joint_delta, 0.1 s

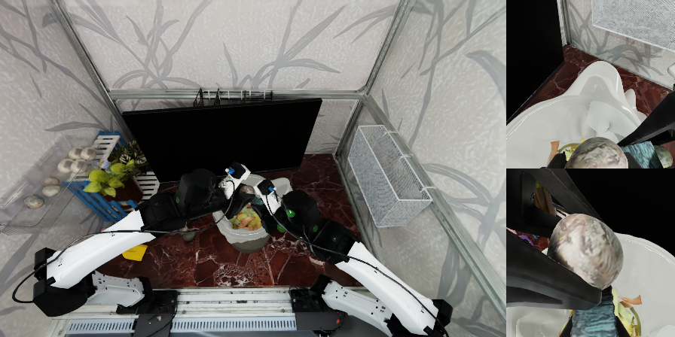R joints 47 51 61 -34 0 0, 208 -82 335, 63 67 -41, 73 -69 0, 23. L joints -58 78 84 -31 -2 -3, 227 -50 374, 52 -75 -42, -82 -57 1, 40. Camera -122 -65 894, 65 -1 -76, -1 -100 0

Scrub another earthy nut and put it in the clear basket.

R502504498515504501477 L476531528472482480460
